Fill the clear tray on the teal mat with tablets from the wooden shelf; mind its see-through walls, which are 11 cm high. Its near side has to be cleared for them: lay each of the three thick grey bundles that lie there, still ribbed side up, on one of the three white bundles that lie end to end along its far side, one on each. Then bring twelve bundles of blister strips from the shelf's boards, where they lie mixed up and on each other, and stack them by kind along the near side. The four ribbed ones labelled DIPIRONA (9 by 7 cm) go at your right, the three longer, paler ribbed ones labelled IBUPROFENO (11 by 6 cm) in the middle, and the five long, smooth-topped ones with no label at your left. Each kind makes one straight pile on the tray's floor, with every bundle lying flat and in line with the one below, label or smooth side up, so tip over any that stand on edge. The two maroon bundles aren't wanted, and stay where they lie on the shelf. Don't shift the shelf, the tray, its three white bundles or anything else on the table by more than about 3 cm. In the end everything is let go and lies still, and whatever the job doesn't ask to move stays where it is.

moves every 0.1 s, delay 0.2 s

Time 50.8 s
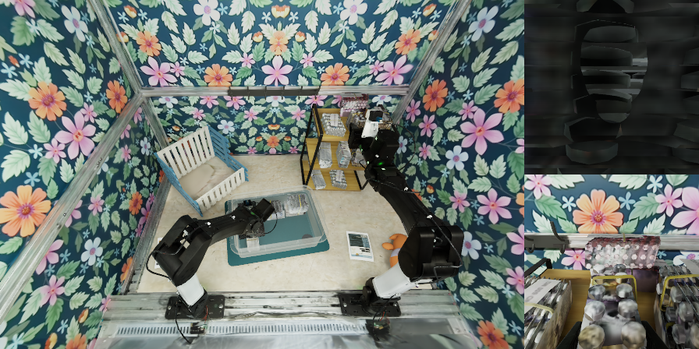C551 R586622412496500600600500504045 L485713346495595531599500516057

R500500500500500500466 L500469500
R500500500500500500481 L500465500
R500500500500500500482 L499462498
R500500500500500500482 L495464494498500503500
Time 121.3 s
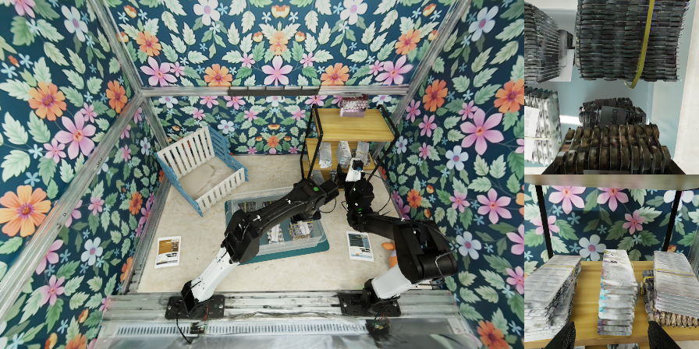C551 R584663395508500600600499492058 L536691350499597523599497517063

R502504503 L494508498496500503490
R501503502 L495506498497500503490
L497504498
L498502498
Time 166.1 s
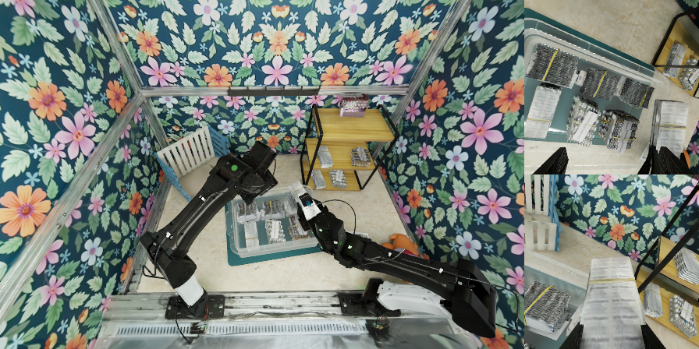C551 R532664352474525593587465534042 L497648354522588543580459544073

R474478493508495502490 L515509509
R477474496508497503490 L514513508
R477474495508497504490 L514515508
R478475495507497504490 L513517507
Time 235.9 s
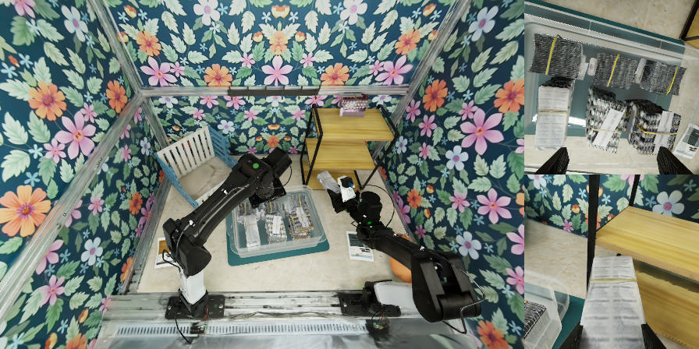C551 R567673374464524590591486540042 L501657351513594531591477534072

R470497469499499491490 L498478507507493489500
R483501478498500492490 L499480505506494491500
R485500481500502492490 L499481505506495491500
R481498482501503492490 L499484505505495492500
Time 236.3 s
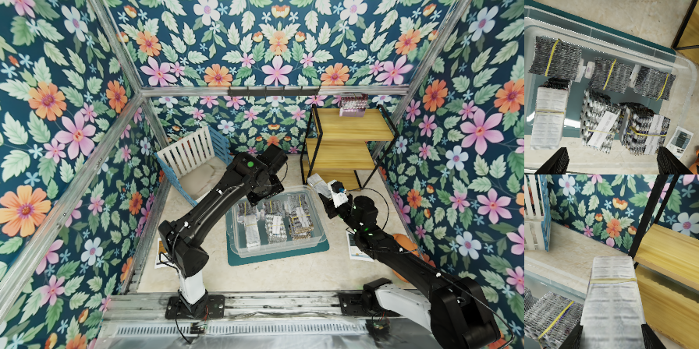C551 R555668365459525588587481546042 L500653353516593534588471538072

R469492478503501492490 L499484507506494491500
R478488483504501494490 L499485506506495492500
R482484487506504495490 L500486505506495492500
R479480488508504495490 L500489504505495493500
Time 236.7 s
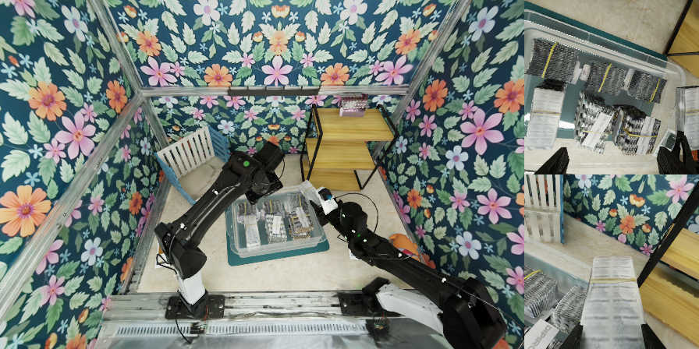C551 R544671358458529586584475549042 L500651354519591537585466540072

R469478484508502495490 L500491505505495493500
R477481489507503496490 L500492505504495494500
R479482491507504496490 L500493505504495494500
R477483491507504496490 L502495505505496494500
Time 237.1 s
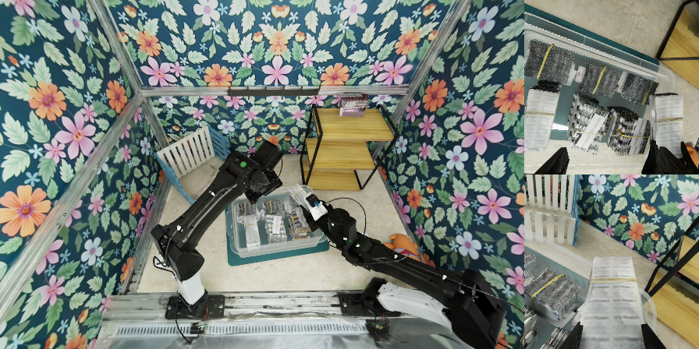C551 R534668353458527587581469549042 L500650355520590539583463542072

R470481488508503496490 L502496505505496494500
R475481490508503498490 L502495504505496495500
R481479493508504499490 L504496505505497495500
R486479495507504500490 L504498504505497495500
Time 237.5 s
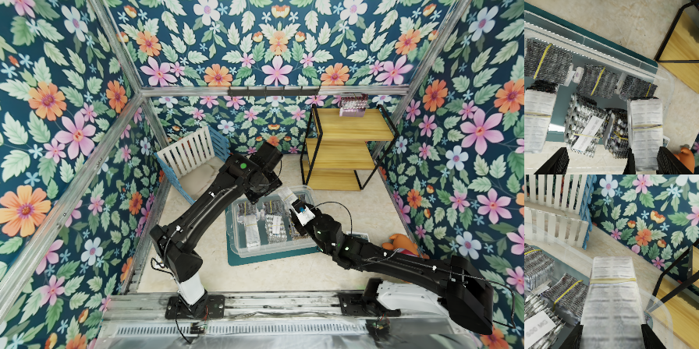C551 R524668349459527587579463549042 L501651355521589540581461543072

R485479495507503500490 L504499503504498496500
R487480495506502501490 L504497503504498496500
R489482496506502501490 L504495503505498496500
R491483496505502501490 L504497502504498497500
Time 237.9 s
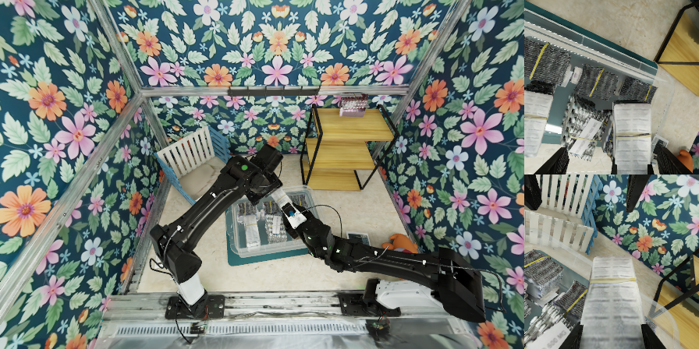C551 R519666347461525589579459546042 L501653356522589540580460544072

R492483496505501501490 L504497501504498497500
R492483496505501501490 L504496501504499497500
R492484496504501501490 L503497502504499497500
R492485496504501501490 L503497502504499497500
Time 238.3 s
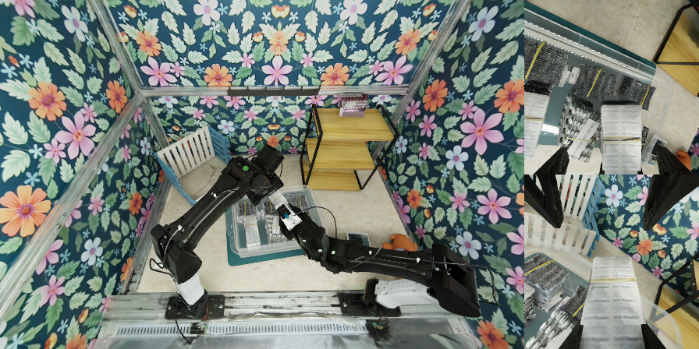C551 R516665346462524589578457545042 L502654356522589541580460544072

R494485497504501501490 L502495502504498497500
R498486498504501501490 L502494501504498497500
R499486499503501502490 L502493501504499497500
R499486499503501502490 L502493501504499497500
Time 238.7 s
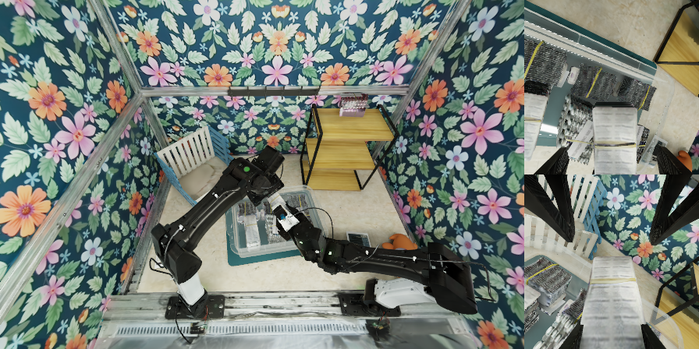C551 R514665346462523590578456545042 L502655356522589540580460544072

R499486498503500502490 L501493501504499498500
R499487498503500502490 L501494501504499498500
R500489498502500502490 L500495501503499499500
R500490499 L499498501
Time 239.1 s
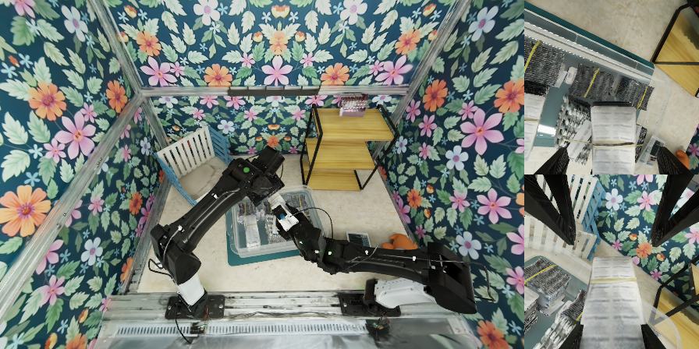C551 R514664346462522590578456544042 L503654356524587542579458544072

R501492499
R501494499
R501496499
R501498500
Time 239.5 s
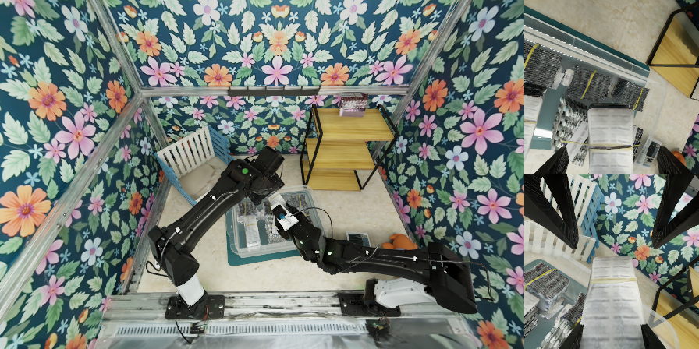C551 R514662346462521590579456543042 L503653357524587544579456543072

hold
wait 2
L508513501
L516526502
L516525502
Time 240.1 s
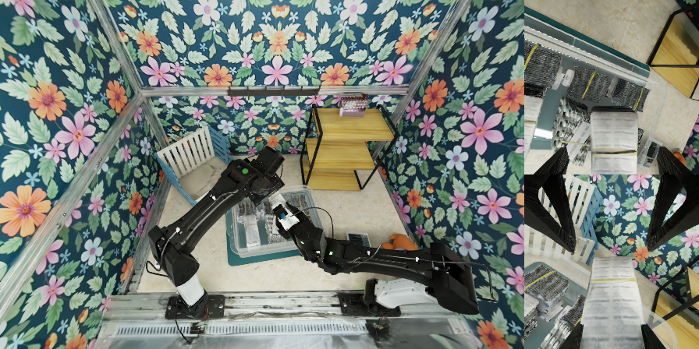C551 R514661345462520590579456543042 L503654357523587544579457544072

L515520505
L514515509502499498500
L510513508
L508509506
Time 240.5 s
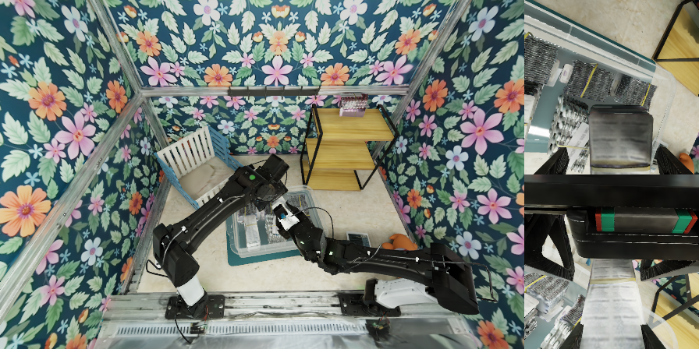C551 R514661345462520590579456543042 L507661356523587544579457543072

L505506505500499499460
L504505505500499500460
L503506504499499501478
L503506503499499501490
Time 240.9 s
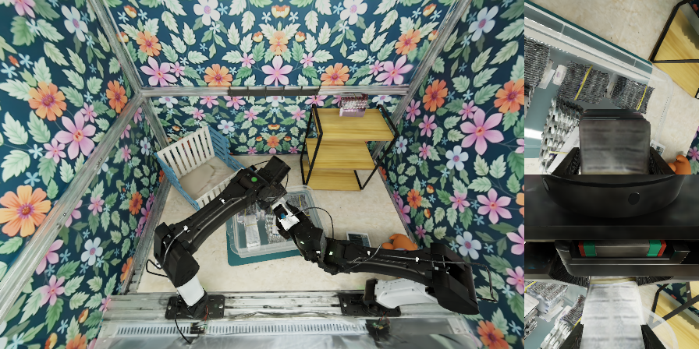C551 R514661346462520590579457543042 L508662357525586545579455543041

L503506503499499501490
L502506503499499501490
R499500499501500500526 L502505502
R498499498501499500526 L501504502
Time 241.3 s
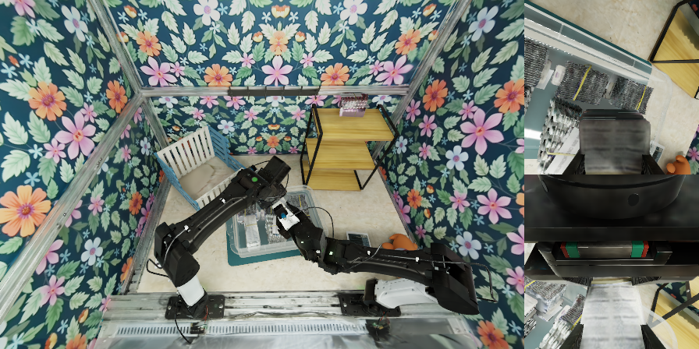C551 R514662346463521590579457543042 L508662357525586545578455543041

R498499498501499500518 L500502501
L499495499
R500502499 L499491498
R500503499 L499491498
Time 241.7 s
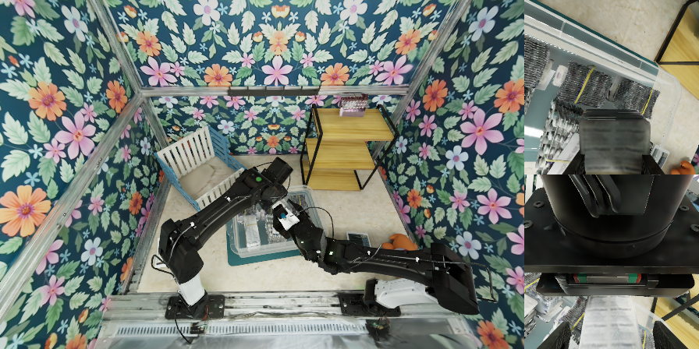C551 R514661346462520590579456543066 L509666358522588543579458545041

R507503486 L495490504
R515503474 L491490509
R517505475 L492491509
R523514479498504499500 L486497505498506504490
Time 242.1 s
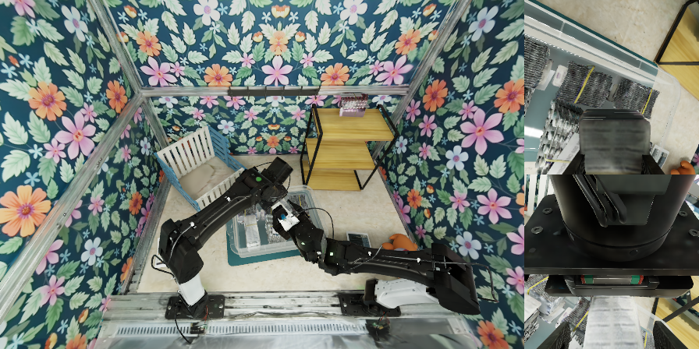C551 R514659342459518589579457544066 L509665358522587544579457545041

R525522483496506499500 L483502500494511510490
R531525490495506499500 L476511490492515515490
R536520499496507501500 L470522482490516518490
R532516505497508502500 L472529478490514518490
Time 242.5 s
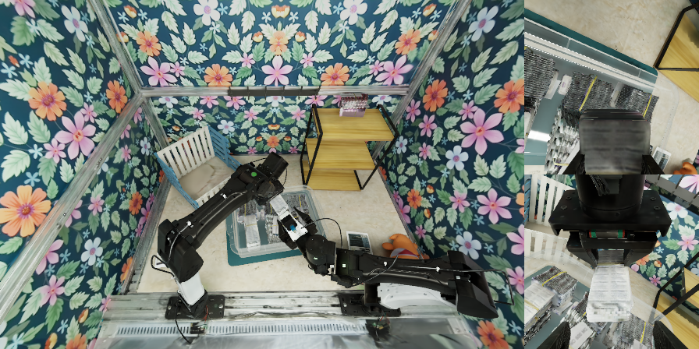C551 R519658334458516589580460545066 L504662361520588543582461541041

R532516511497507502500 L469531474490513517490
R532516516496507502500 L467526472492513516490
R533515517496506503500 L465522471494513516490
R533513519496504504500 L466523473496514516490
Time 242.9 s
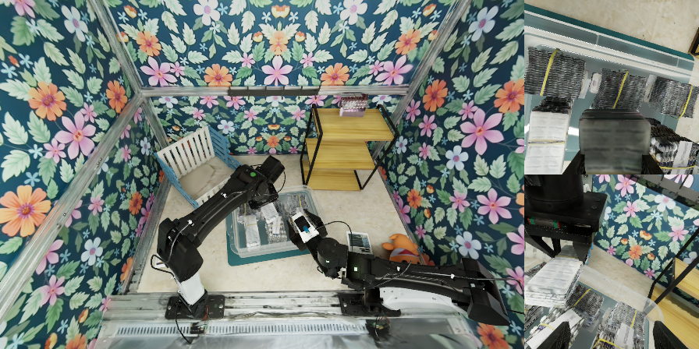C551 R529658337463514592585465540066 L497671354510594532592479533041

R530515519496503504500 L469524476496514516490
R527516519496502503500 L473525479496514515490
R515516511496500502500 L482517487498510511490
R510515508496499502500 L489514492499507507490
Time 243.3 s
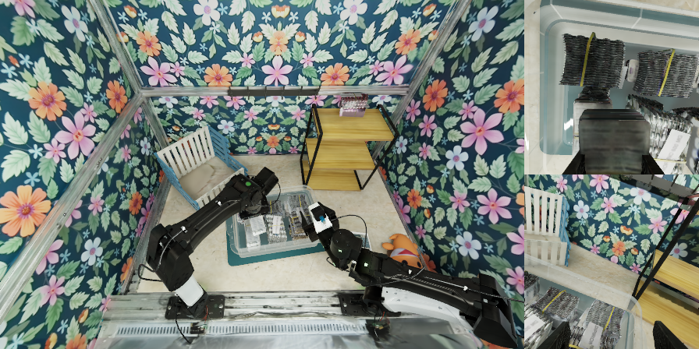C551 R540657344470512595590472533066 L488678346499596528597494522041

R509513508496499502500 L495511497500504503490
R512513509496500502500 L496512498500503502490
R512512509497500502500 L497511498
R509513507497500502500 L497510498
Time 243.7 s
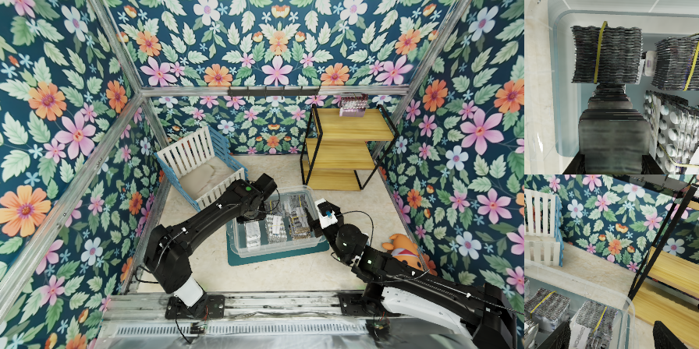C551 R544657347470512595591475532066 L486682345496596527598499518041

R507514506496500502500 L497508498
R507513505497500502500 L497508497
R507512506497500502500 L496508497
R508512506497500502500 L496509497
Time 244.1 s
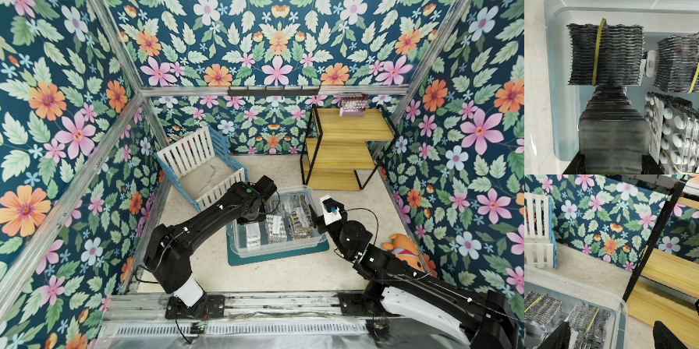C551 R547658349470511595592477532066 L486684345496596527598499518041

R506512504497500501500 L496507497
R503512502497500501500 L496505497
R501513500497500500500 L496503497
R502513501497501500500 L496503497
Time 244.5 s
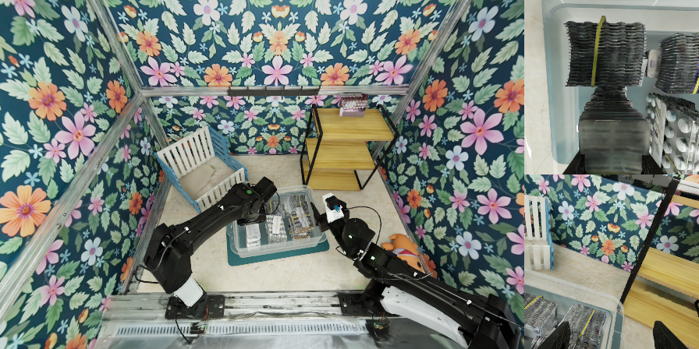C551 R548657350470511595592478532066 L486685345496596527598499517041

R502513501497501500500 L496503496
R503513501497501500500 L495503496
R502512501497501500500 L496503497
R501508501 L498501498
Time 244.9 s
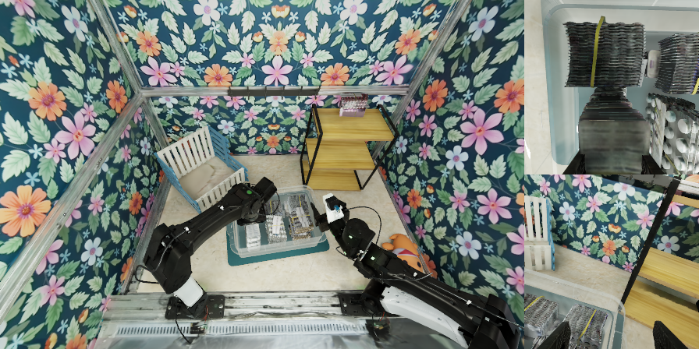C551 R548659350469511595592478532066 L486686345496596527599499517041

R500504501
R500502501
hold
hold
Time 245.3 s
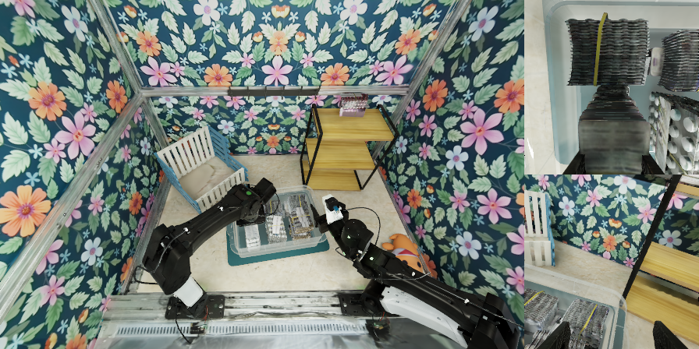C551 R548661350470513594592479532066 L485686345496596527599500516041

hold
L499505500
L499510500
L500511500
L501509502
L502505502
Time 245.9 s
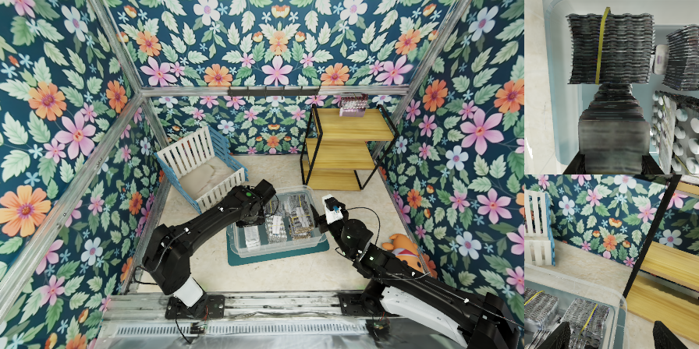C551 R548661350470513594592479532066 L484688344495596526599501516041

L502504502
L502503502500500500518
L501503502500500500518
L501503501500500500512
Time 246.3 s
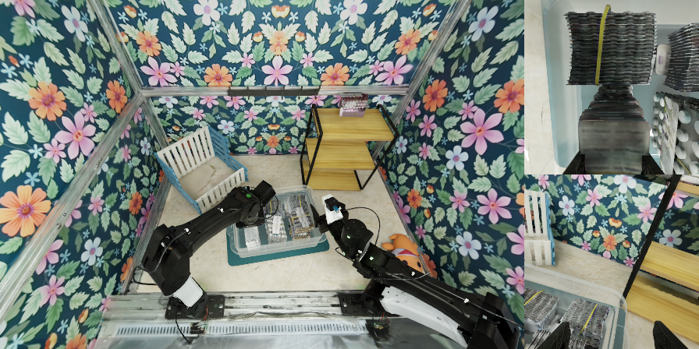C551 R548661350470513594592479532066 L485688344495596527599500516045

L501503500
L500503500
hold
R505500505500500501500 L500487500
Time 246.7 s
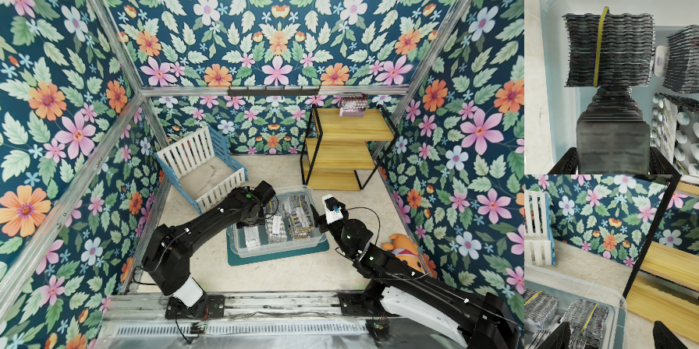C551 R548661350470513594592479532066 L485689344496596528599500516057

R510500511500501502500 L500472499
R511500512 L500466500
R511501514500500504500 L499460499
R512500516501499505500 L496461495497500502500
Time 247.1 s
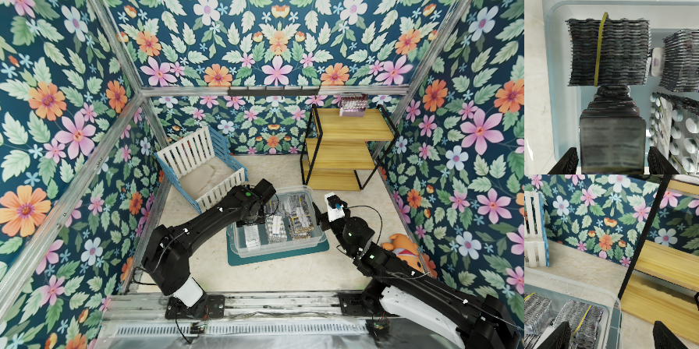C551 R552661354473513596594480529066 L486682346497596529599498516057

R517500518501499506500 L482466491499498500500
R517499518501498507500 L469473489500496498500
R509497512501497506500 L467485487500496499500
R506496509501496506500 L463486487502496496500
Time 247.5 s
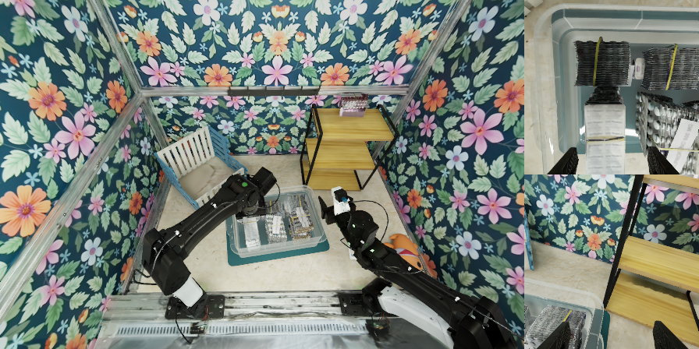C551 R560662360477512597596484525066 L484672345498595531599496517057

R506496509501496506500 L463490486504496494500
R510495510501497506500 L462493487504496493500
R506496507501498505500 L476492493504498493500
R502495504501497504500 L484492496505500493500
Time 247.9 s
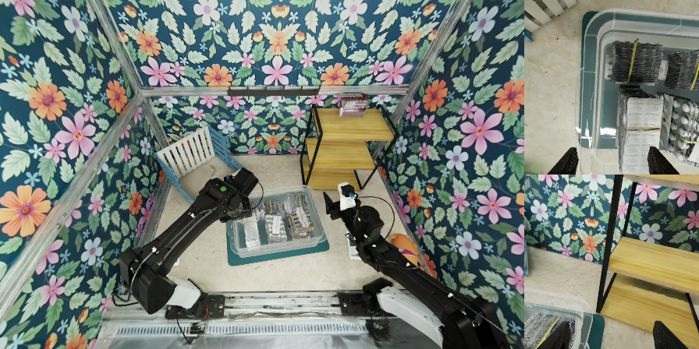C551 R565662364477511597596489524066 L469668341499594534597493524057

R502493503502497504500 L488496497504500493500
R504494504501498503500 L486498496504499493500
R504495504501498503500 L487495498504499493500
R501495503501498503500 L491495499504500494500
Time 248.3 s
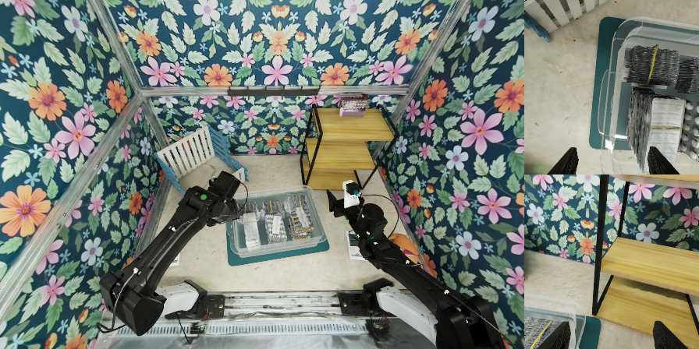C551 R568661366476510597596491525066 L462667339501592538596488527057

R501494503501498502500 L495496500503501495500
R501494503 L496497499503501495500
R501494503 L496496499503501495500
R501494503501499502500 L496496499503500495500
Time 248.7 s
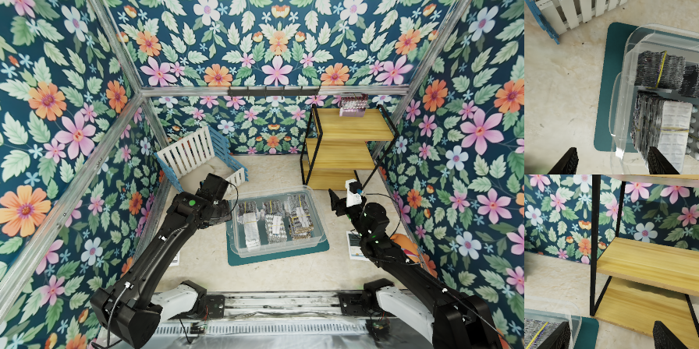C551 R569662366475510596596493525066 L458667338503591541595484528057

R500493503501499502500 L496495500503500495500
R500492502502499502500 L499496501503501496500
R499492502 L501497501502501496500
R498491502 L504497502502502497500
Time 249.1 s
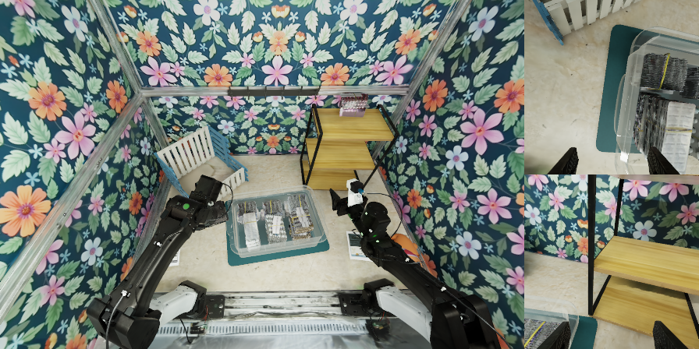C551 R570662367475511596596493525066 L456667338504590542594482529057

R498493501 L504497502502501497500
R498493501 L504497502502501497500
R498493501 L504497502502501497500
R499493501 L503497501501501497500
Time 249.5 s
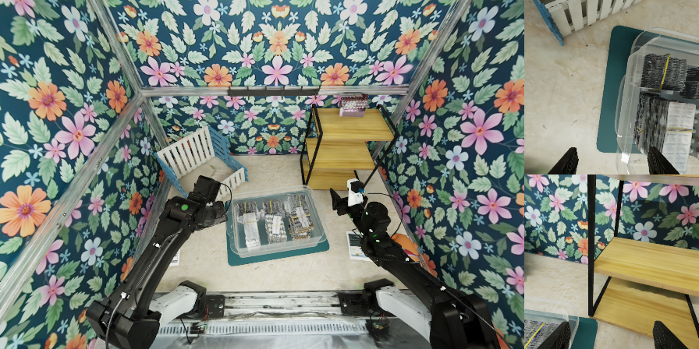C551 R570662367475510596596494526066 L456667338505590543594481528057

R499494501 L502497501
R499497501
hold
hold
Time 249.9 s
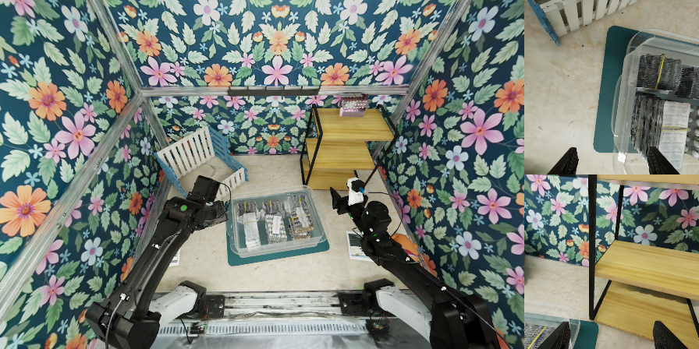C551 R570660367474508596596494526066 L457666338507590543594479527057

hold
hold
hold
hold
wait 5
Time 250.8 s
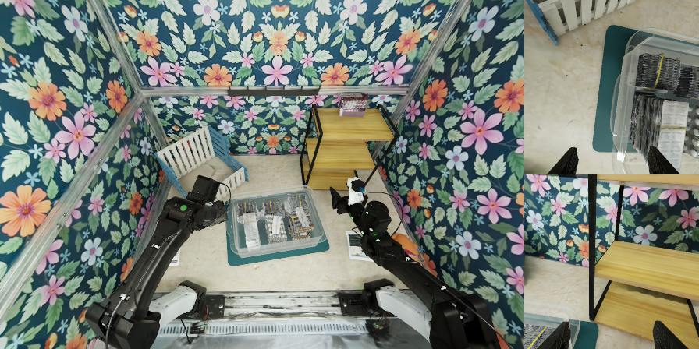C551 R570660367474509596596494526066 L457666338508590543594479527057

hold
hold
hold
hold
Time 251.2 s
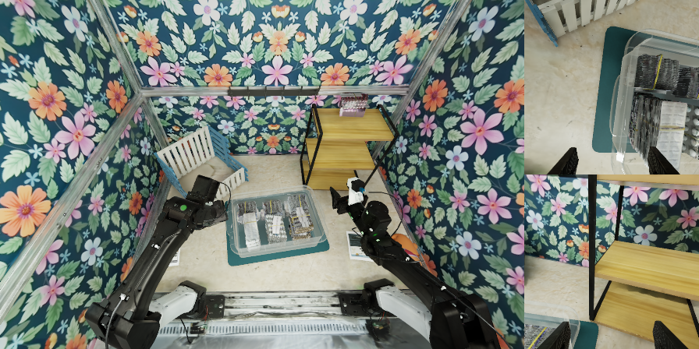C551 R570660367474509596596494526066 L457666338508590544594478527057

hold
hold
hold
hold
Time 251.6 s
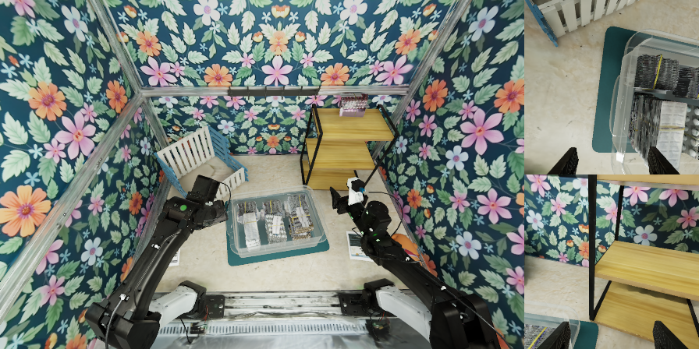C551 R570660367474509596596494526066 L457666338508590544594478527057

hold
hold
hold
hold
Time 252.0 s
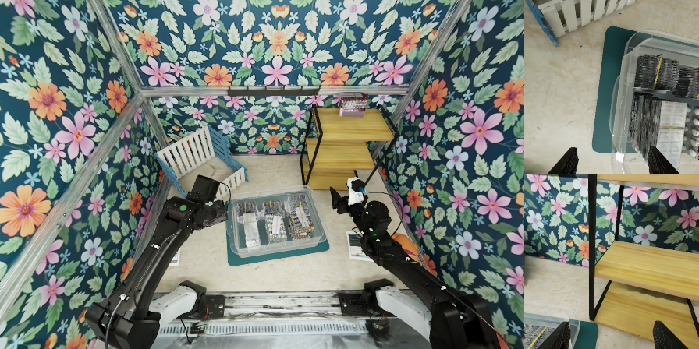C551 R570660367474509596596494526066 L457666338508590544594478527057

done
